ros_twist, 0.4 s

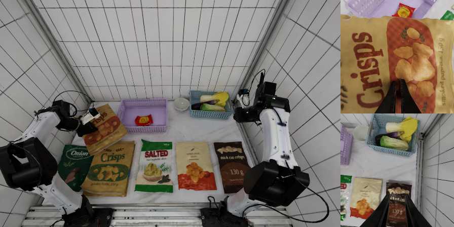R 384 -400 258, 50 4 -86, 7 -100 0, 32. L 391 359 145, 33 -42 -85, -77 -63 0, 6. Camera -54 -65 801, 65 0 -76, 0 -100 0

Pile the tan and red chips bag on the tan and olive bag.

right_twist: {linear: {x: 0.000, y: 0.000, z: 0.000}, angular: {x: 0.00, y: 0.00, z: 0.00}}
right_gripper: {position: 0.032}
left_twist: {linear: {x: -0.124, y: -0.047, z: -0.004}, angular: {x: 0.04, y: -0.01, z: -0.49}}
left_gripper: {position: 0.004}
